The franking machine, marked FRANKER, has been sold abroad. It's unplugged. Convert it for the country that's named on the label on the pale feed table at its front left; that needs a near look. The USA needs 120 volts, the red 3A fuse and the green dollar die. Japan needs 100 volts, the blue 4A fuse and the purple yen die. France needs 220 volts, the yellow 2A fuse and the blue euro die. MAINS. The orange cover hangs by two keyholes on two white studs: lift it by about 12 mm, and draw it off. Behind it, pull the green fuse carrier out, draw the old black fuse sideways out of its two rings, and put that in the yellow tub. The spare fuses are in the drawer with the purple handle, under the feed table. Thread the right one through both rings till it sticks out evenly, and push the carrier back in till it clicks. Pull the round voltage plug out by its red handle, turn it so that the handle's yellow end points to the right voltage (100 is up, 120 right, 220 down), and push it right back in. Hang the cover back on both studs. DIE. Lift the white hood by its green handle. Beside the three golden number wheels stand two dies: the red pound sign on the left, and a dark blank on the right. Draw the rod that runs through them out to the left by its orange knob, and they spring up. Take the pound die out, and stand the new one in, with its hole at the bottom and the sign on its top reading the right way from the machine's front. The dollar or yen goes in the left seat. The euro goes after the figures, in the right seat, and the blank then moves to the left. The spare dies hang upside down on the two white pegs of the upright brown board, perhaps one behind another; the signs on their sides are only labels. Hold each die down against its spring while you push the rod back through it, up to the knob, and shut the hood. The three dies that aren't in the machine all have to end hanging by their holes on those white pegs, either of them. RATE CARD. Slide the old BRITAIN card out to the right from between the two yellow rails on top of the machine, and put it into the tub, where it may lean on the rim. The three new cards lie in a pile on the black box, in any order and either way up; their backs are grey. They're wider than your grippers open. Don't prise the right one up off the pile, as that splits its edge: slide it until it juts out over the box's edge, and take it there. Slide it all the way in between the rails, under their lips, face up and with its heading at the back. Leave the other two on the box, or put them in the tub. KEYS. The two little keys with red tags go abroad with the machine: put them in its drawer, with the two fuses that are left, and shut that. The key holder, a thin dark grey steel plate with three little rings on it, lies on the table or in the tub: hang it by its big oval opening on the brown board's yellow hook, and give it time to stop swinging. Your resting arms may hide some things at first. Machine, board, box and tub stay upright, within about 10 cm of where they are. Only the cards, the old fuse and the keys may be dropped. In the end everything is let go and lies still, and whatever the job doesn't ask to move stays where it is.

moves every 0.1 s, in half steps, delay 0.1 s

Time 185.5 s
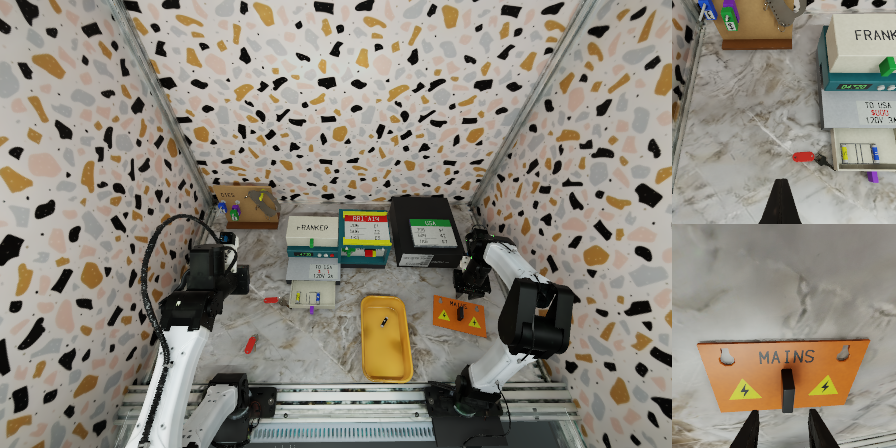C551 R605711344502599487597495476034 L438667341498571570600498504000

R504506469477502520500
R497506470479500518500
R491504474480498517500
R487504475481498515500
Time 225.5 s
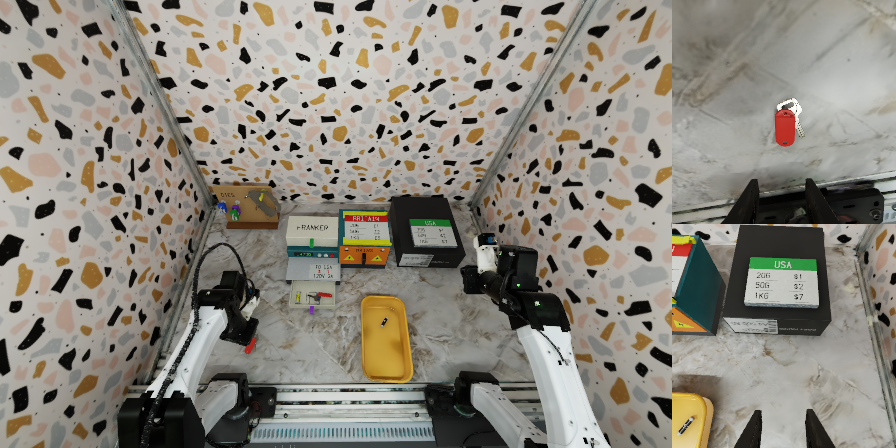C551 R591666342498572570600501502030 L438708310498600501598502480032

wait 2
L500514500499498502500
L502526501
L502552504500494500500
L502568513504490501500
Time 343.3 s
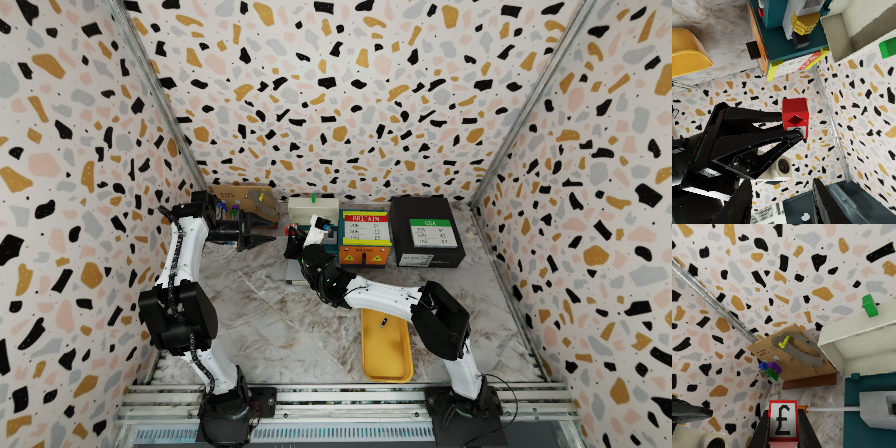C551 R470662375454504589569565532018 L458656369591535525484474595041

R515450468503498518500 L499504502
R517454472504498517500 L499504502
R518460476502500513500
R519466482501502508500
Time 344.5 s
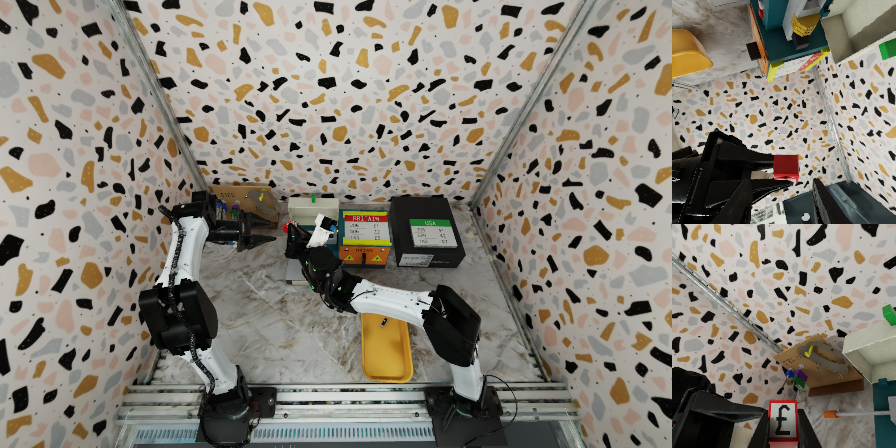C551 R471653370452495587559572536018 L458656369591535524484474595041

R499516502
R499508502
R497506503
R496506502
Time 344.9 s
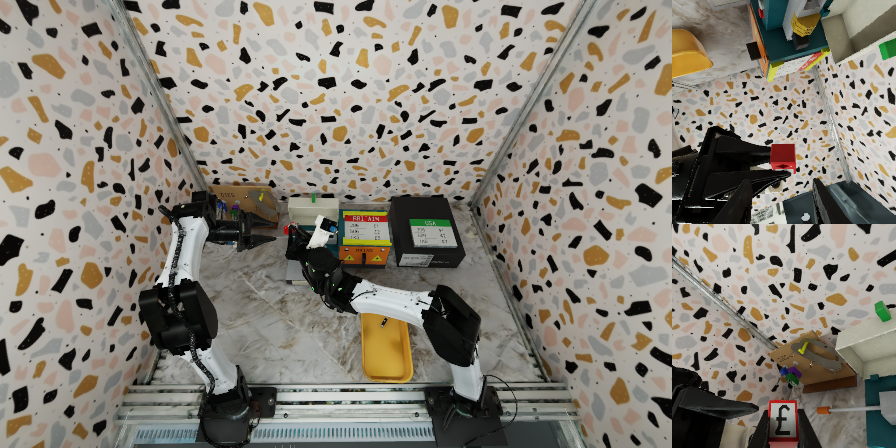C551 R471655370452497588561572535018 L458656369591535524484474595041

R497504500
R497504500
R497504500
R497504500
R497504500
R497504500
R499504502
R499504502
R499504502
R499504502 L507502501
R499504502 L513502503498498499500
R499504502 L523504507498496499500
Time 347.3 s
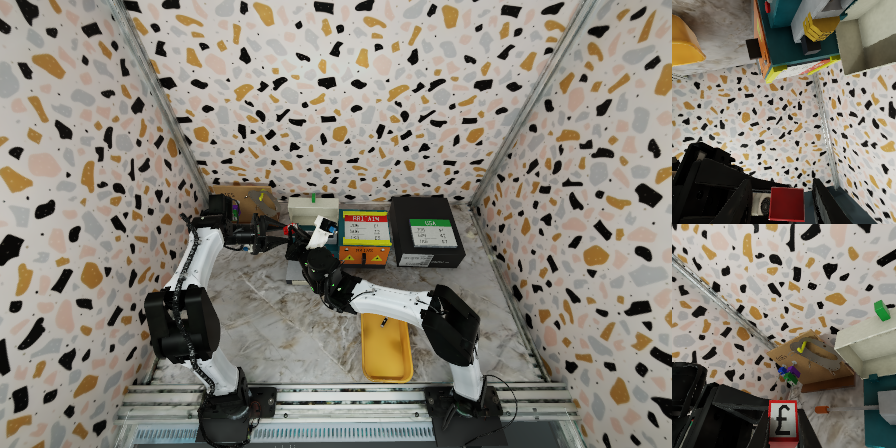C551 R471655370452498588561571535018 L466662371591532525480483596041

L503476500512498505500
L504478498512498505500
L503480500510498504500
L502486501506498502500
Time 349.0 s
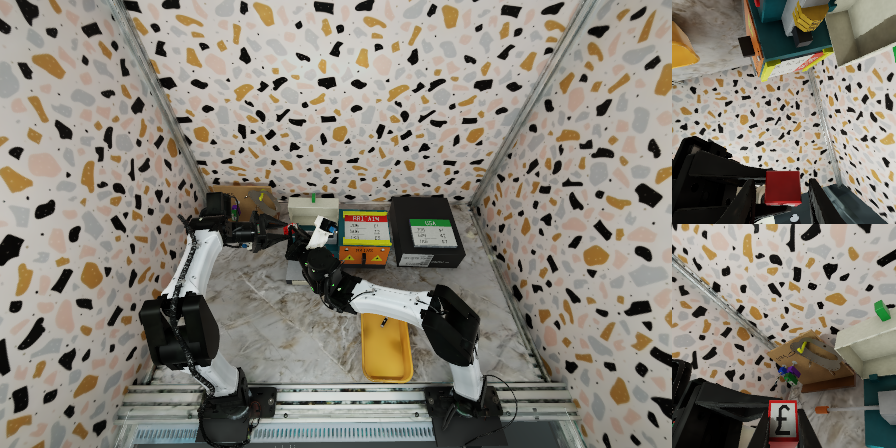C551 R471655370452498588561571535018 L466658371590533528479478595034

L502502501500500500488
L502502501500500500488
L502502501500500500488
L500502500498500499488
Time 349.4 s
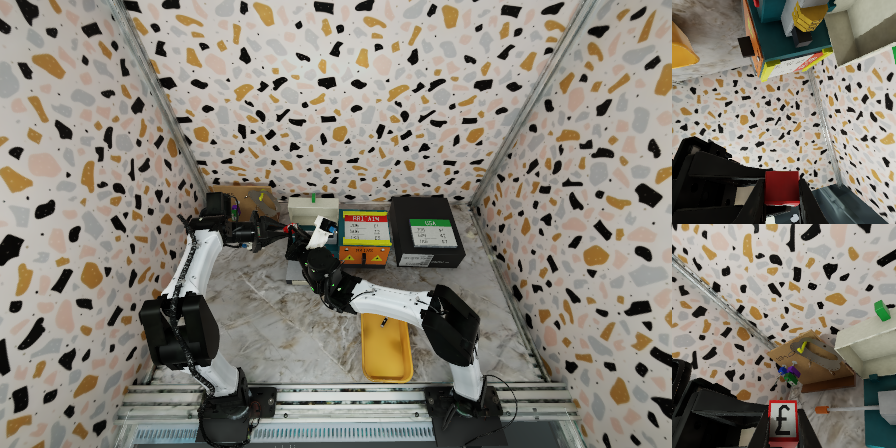C551 R471655370452498588561571535018 L466658371590533528479478595022

L500502500498500499494
L500502500498500499494
L500502500498500499494
L500502500498500499504
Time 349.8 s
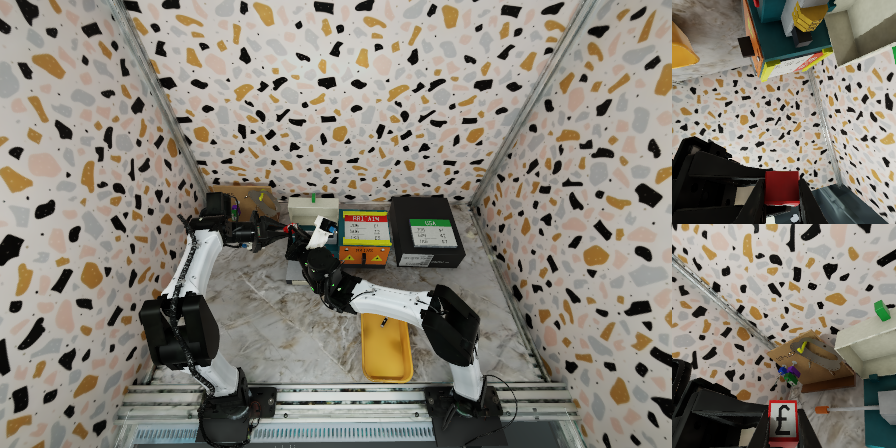C551 R471655370452498588561571535018 L466658371590533528479478595022

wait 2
R500498500499500502519
R500498500499500502519
R500498500499500502513
hold
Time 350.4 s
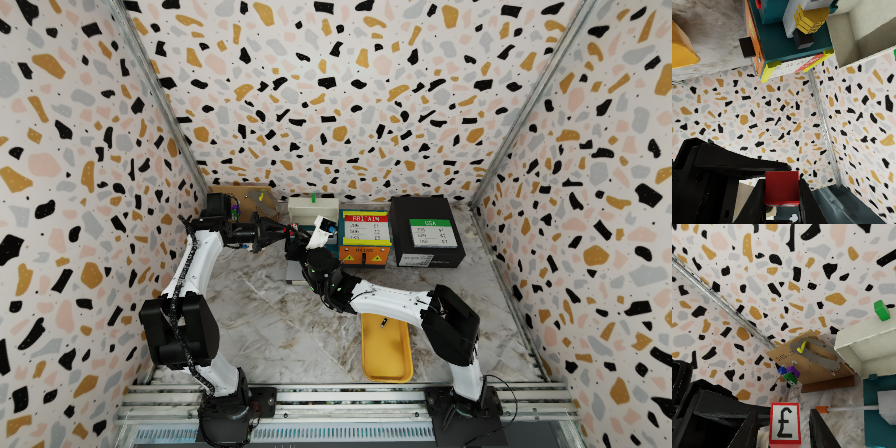C551 R471655370452498588561571535035 L466659371590533528478478595022

hold
hold
R506498487
R514500472
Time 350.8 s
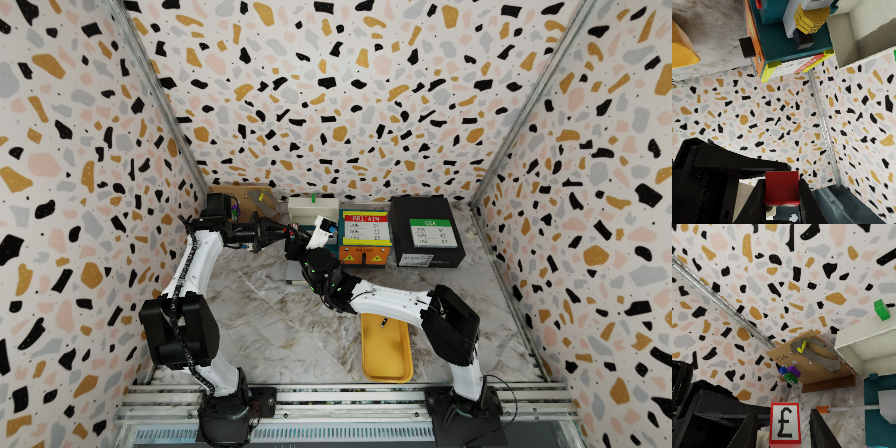C551 R471655370452498588561571535036 L466659371590533528478479595022

R528502447 L502496501
R540498424 L502496501
R541478429 L500496500
R531458455506500508500 L478490494504502501500
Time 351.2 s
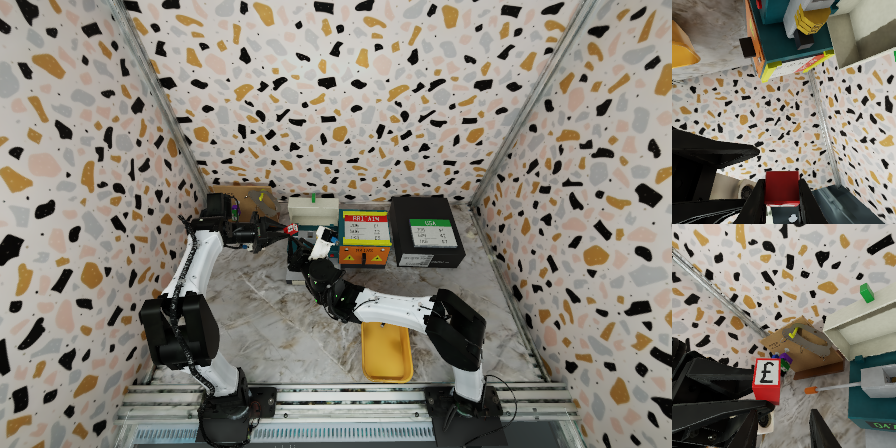C551 R473661363451502587563570534036 L466659371590533528478479595022

R523462483506502508500 L457484489506502502500
R520480496503502505500 L444490497518502513500
R517492496 L441502501530502521500
R517494496 L451516505537506527500
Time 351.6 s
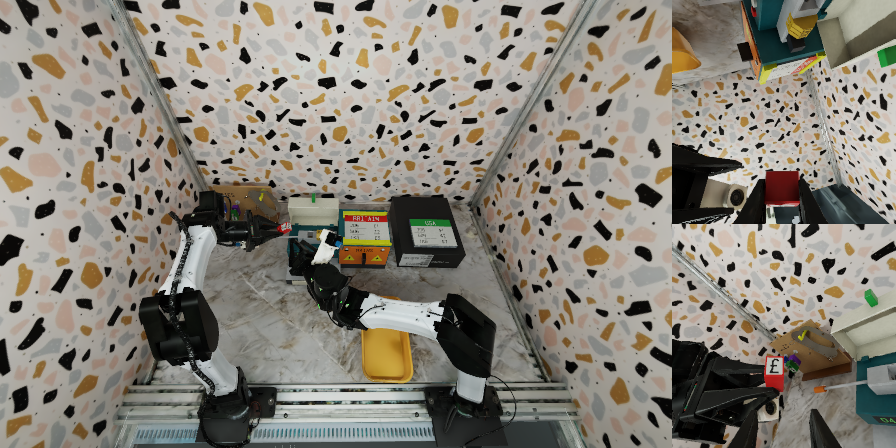C551 R474656359451498587560571536036 L461658371589534530479474594022

R517492496 L451526513542506534500
R514490496 L449528519547506538500
R508486497 L446528522548504542500
R504488498 L441526525550504543500
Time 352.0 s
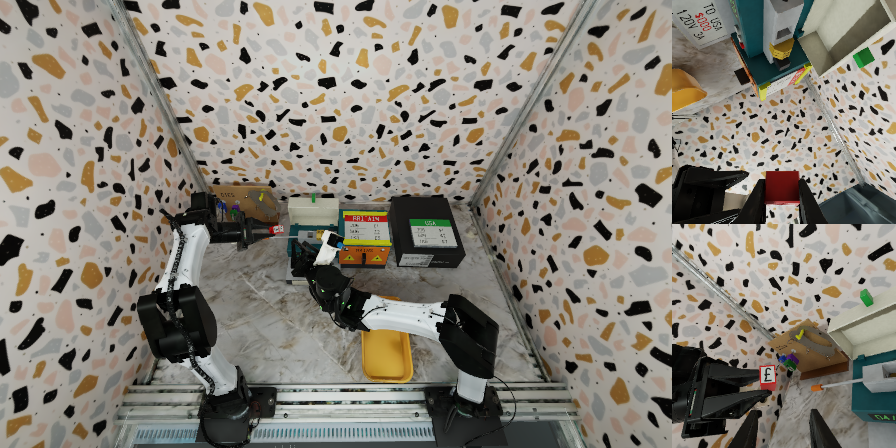C551 R476656359451498587561571535036 L455661373586539533486455588022

L441528528550504546500
R500504500 L441530531550506546500
R500506500 L440532532549506548500
R500506500 L439534534547506549500
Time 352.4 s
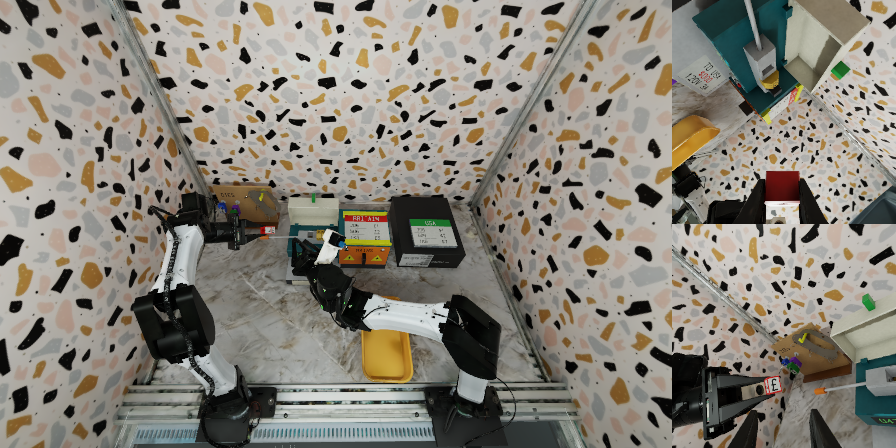C551 R476655359451497587560572536036 L448664376579546541498436577022

L437536533549506551500
L437538533547506552500
L435538531545506552500
L434536533545506555500
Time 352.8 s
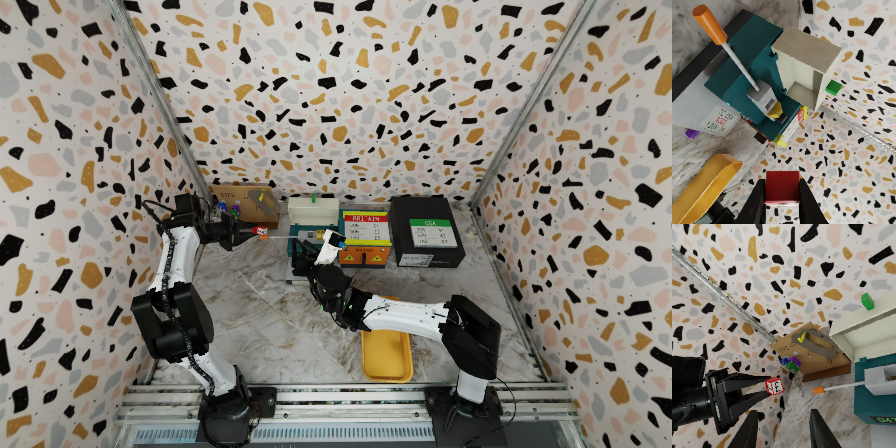C551 R476655359451497587560572536036 L441668379571552548514423562022

L433534534545506555500
L433536534544506557500
L432534536542506558500
L430532537541506560500
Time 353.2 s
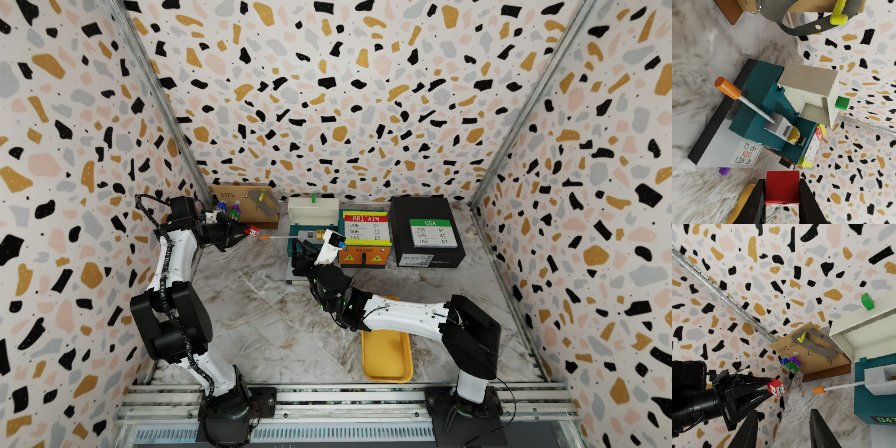C551 R476655359451497587560572536036 L434673382561556556533418547022

L429532539540504561500
L427532538540504561500
L425530538540504564500
L423528539538506565500
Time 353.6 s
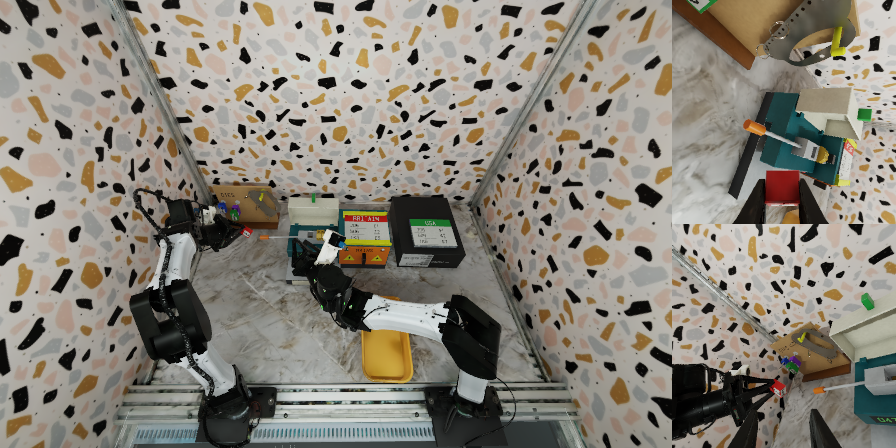C551 R476655359451497587560572536036 L427678386550560563553422533022

L422524541537506567500
L421524542537504567500
L420522539536504568500
L419522541533504569500
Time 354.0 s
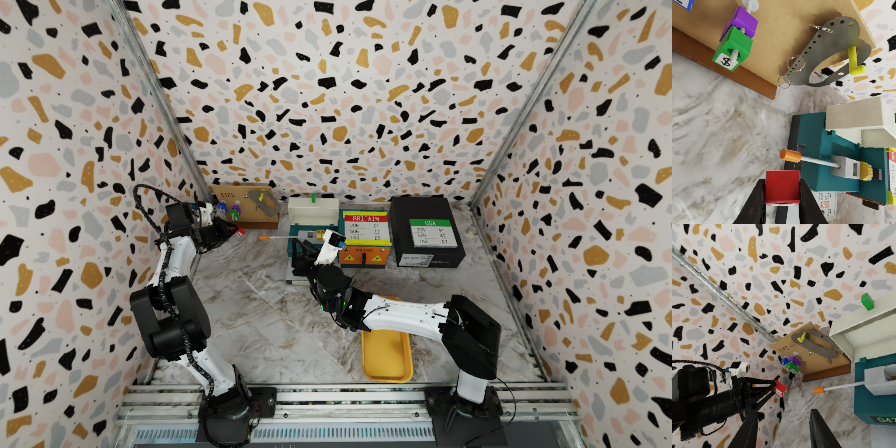C551 R476655359451497587560572536036 L419683390538561569572434520022

L418518542532502570500
L416516541530502572500
L416516538530502572500
L415512540529502573500
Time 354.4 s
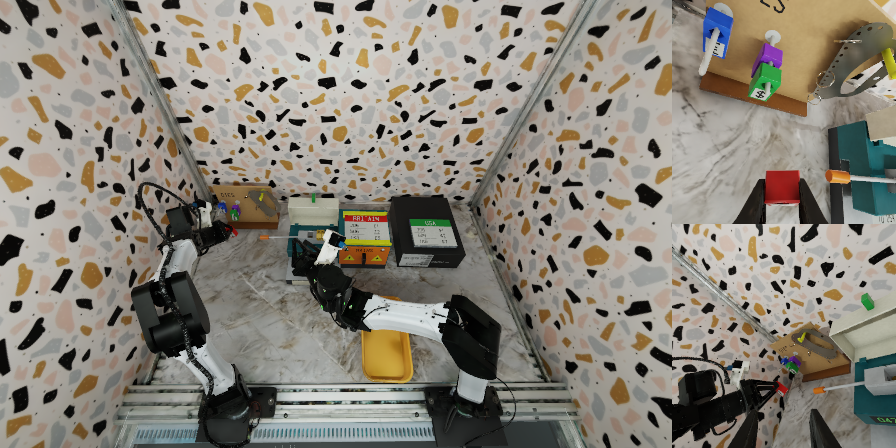C551 R476655359451497587560572536036 L412689394525562574588453510022

L415510540528500572500
L430500532524498558500
L435494531521498552500
L440490532519496548500
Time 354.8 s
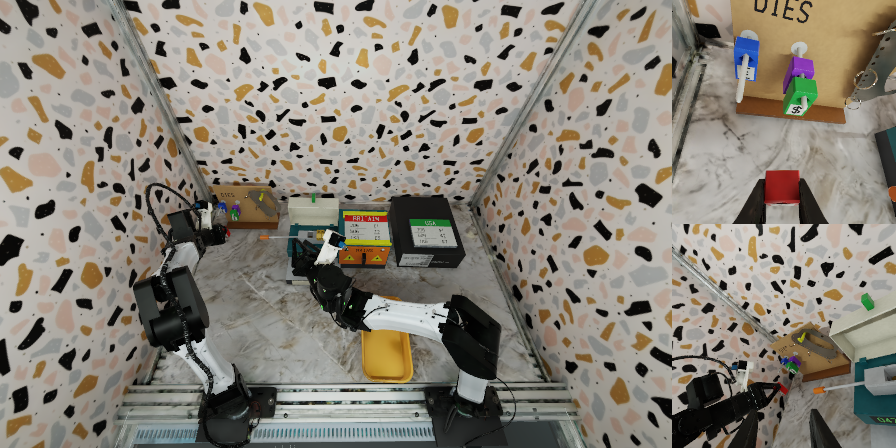C551 R476655359451497587560572536036 L405694397512561578597475504022

L441490534519496546500
L448488535517496539500
L457480534516496530500
L464472535516496524500
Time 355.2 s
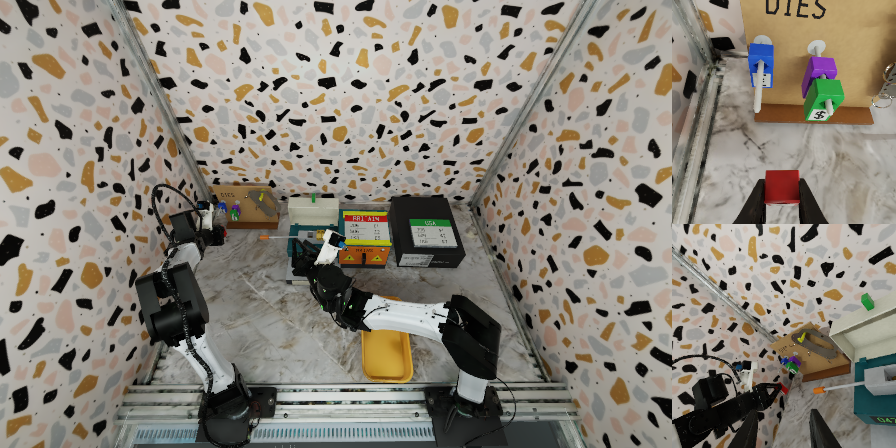C551 R476655359451497587560572536036 L401698400506560580599487502022

L466464536516494522500
L466458539517494520500
L467456540517494520500
L470460535517494517500
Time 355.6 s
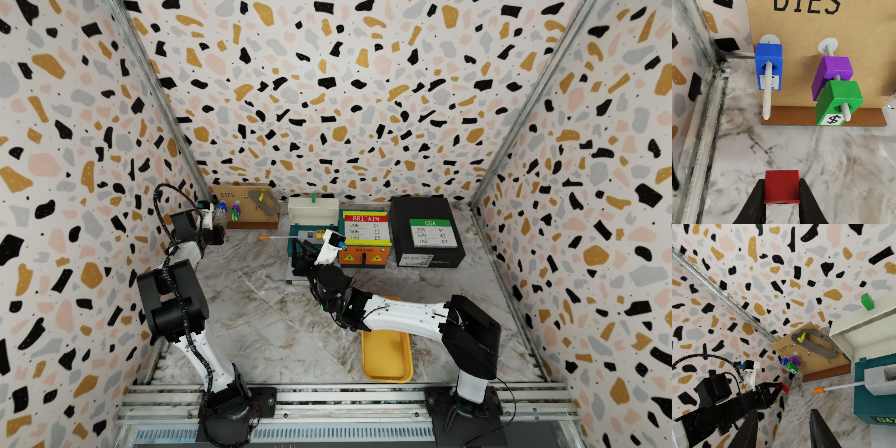C551 R476655359451497587560572536036 L399699402504560580599490503022

L475462529515496516500
L477464523515496516500
L477462523515496516500
L477462523515496516500
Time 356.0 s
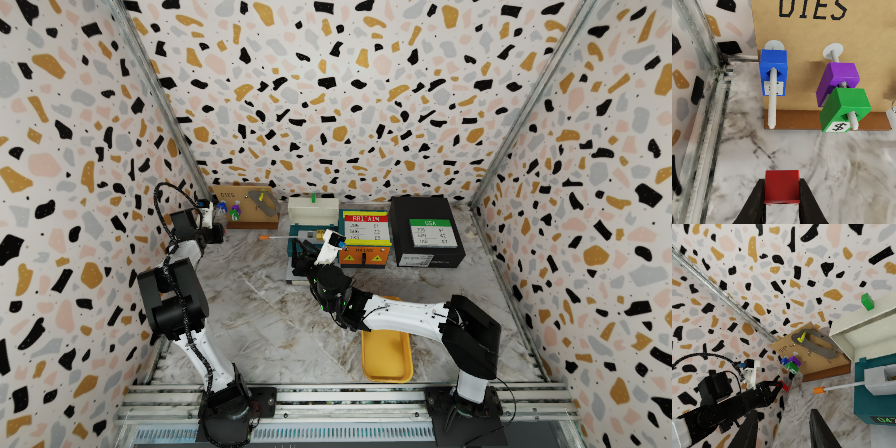C551 R476655359451497587560572536036 L398699403503560580600491503022

L479462521515496516500
L480464520514496515500
L487472515509498511500
L492482509506498505500
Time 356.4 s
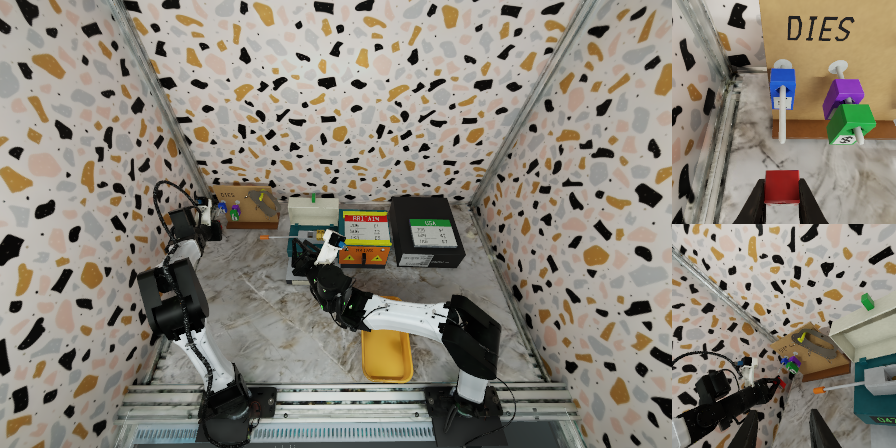C551 R476655359451497587560572536036 L396696405499556583600496504022

L497492503
hold
L503504497
L503504497
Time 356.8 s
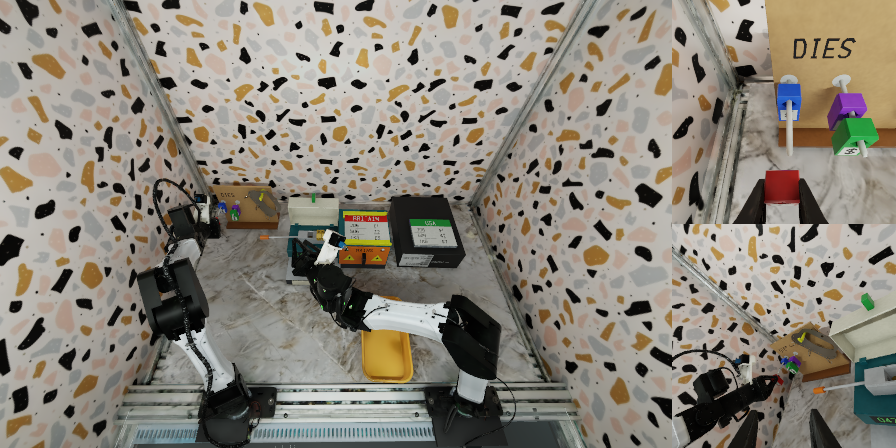C551 R476655359451497587560572536036 L395694406497554584600498505022

L503504497
L503504497
L503504497
L503504497
L503504497
L503504497
L503504497
L503502497
L506500500
L507498504500502500500
L510494506501504498500
L506494505
L502494504
L502494504
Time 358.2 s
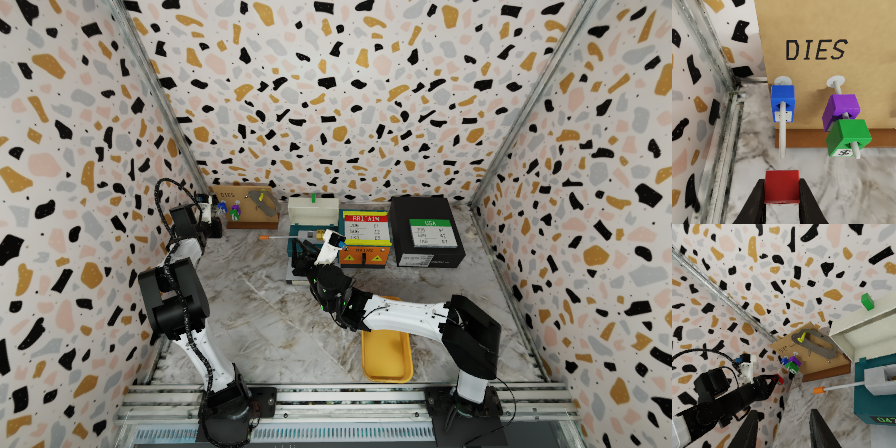C551 R476655359451497587560572536036 L396694407498554584600498504022

L502494504
L502494504
L502494504
L500494503
L499494504
L497496503
hold
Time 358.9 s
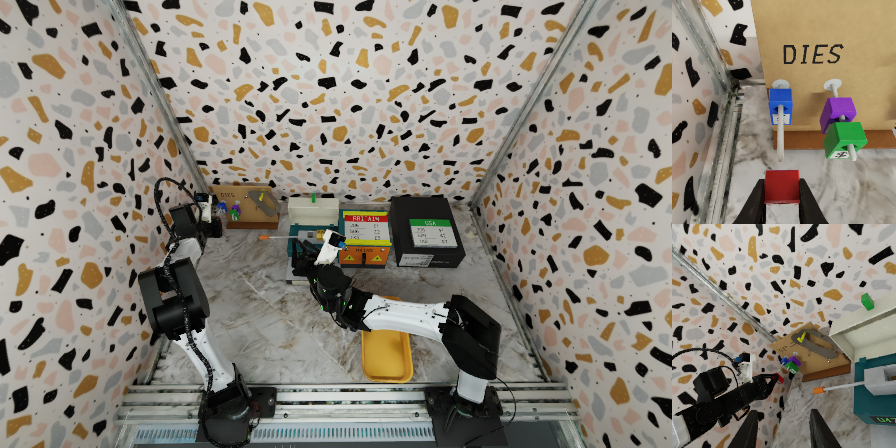C551 R476655359451497587560572536036 L397693407499553585600498503022

L498506499
L498506499
L498506499
L498506499
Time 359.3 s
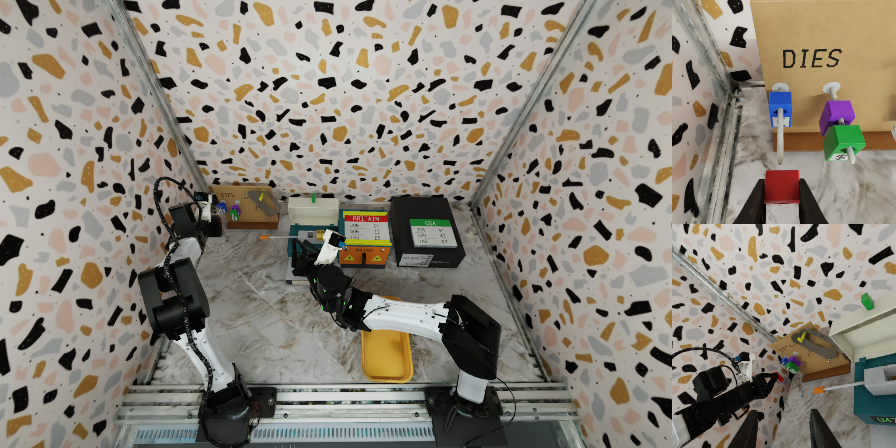C551 R476655359451497587560572536036 L397693407499553585600497503022

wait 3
L496502502
L495504506
L495504509
L495500514
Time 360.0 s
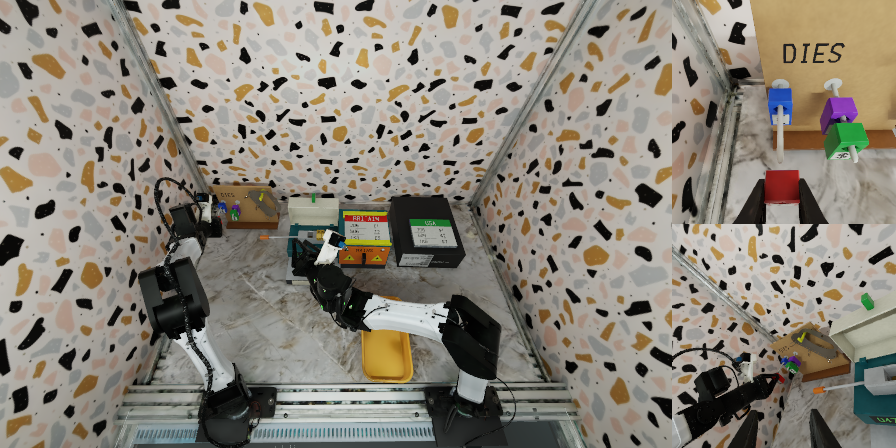C551 R476655359451497587560572536036 L397694408499554584600497503022

L497496516
L498494517
L500494516
L500498518
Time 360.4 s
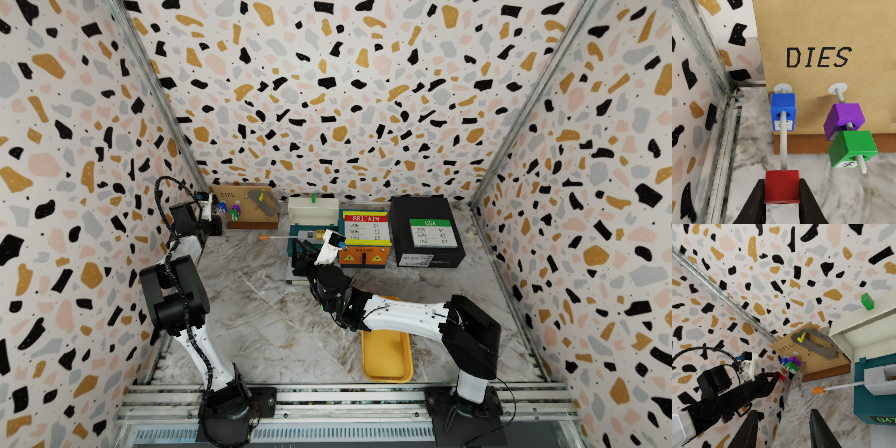C551 R476655359451497587560572536036 L396694410500554584600497502022

L499500513
L502502507
hold
hold
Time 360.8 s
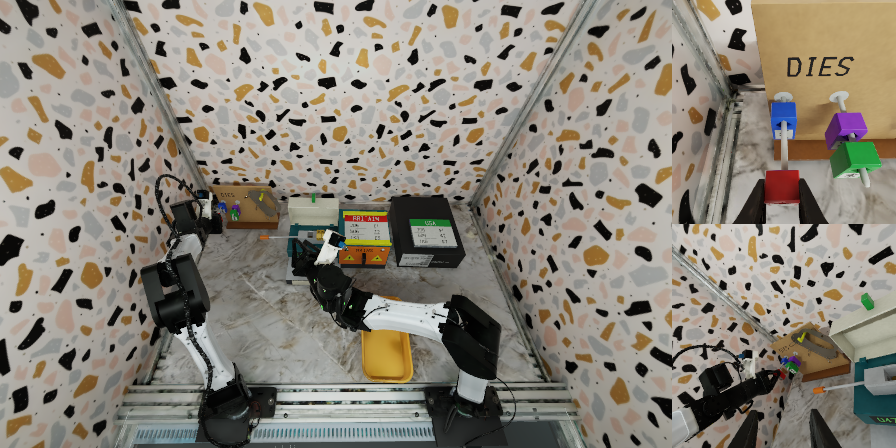C551 R476655359451497587560572536036 L396694412500553585600497502022

hold
L500500506
L501500511
L500500518
L500500524
L500500518
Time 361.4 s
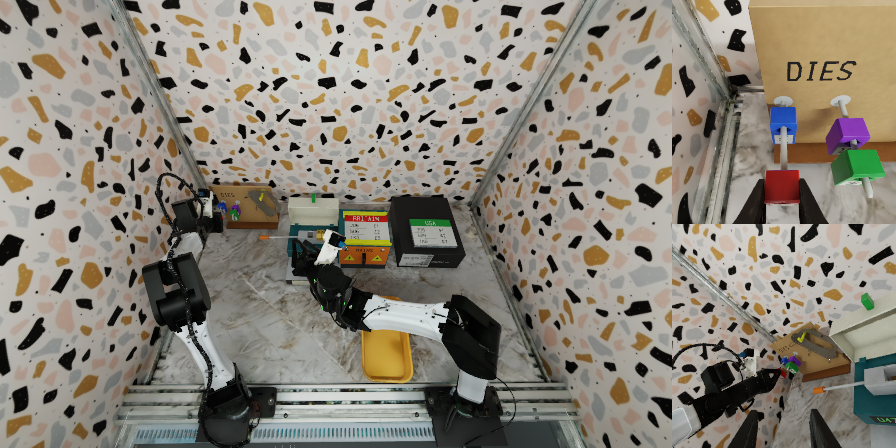C551 R476655359451497587560572536036 L396694413500554584600497502022

L501502517
L500500516
L500500518
L499500513
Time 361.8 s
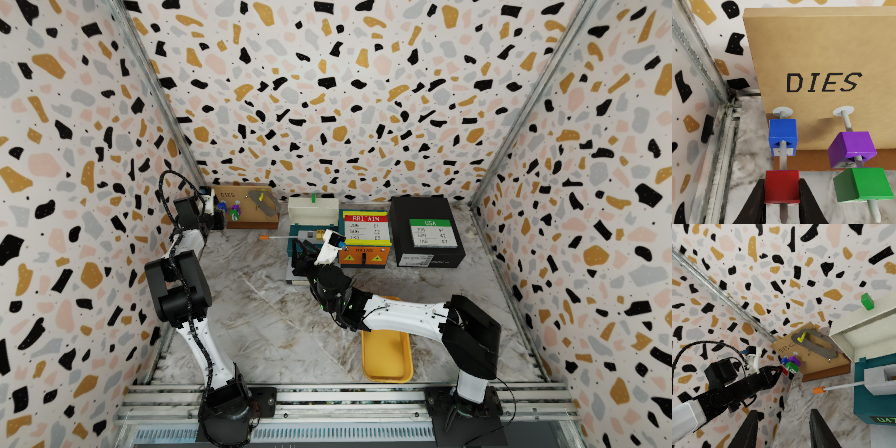C551 R476655359451497587560572536036 L396694416500554584600497502022

L499502513
L499502513
L498502514
L499502507
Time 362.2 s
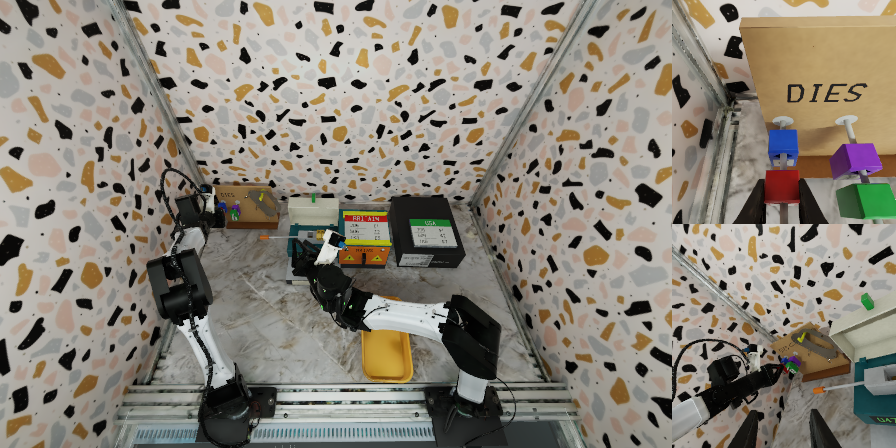C551 R476655359451497587560572536036 L396694419500554584600497502022

hold
hold
hold
L497502500499498502516
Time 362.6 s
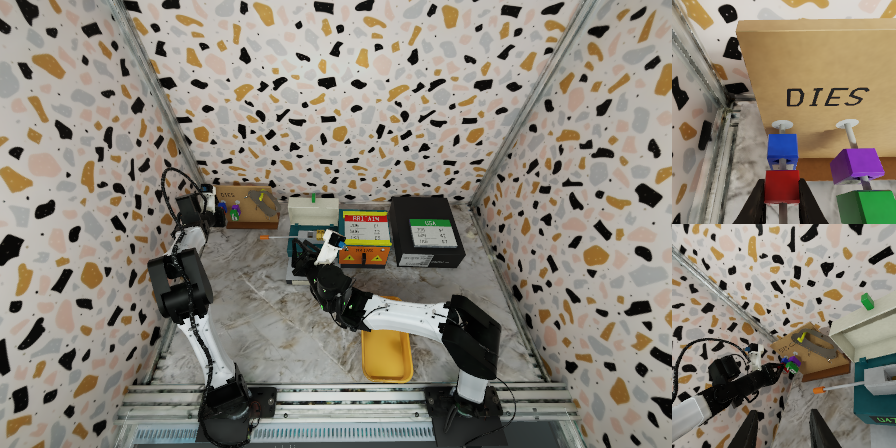C551 R476655359451497587560572536036 L396695419500553584600497502022

L499502502499498502516
L499500502499498502511
hold
hold
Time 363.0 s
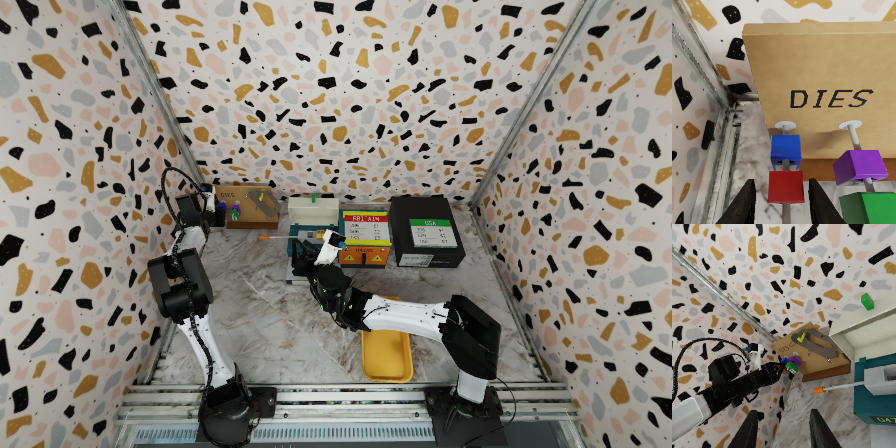C551 R476655359451497587560572536036 L396694419498554584600498503036

L501504498
L501502487
L501500474
L502498449
L501492426
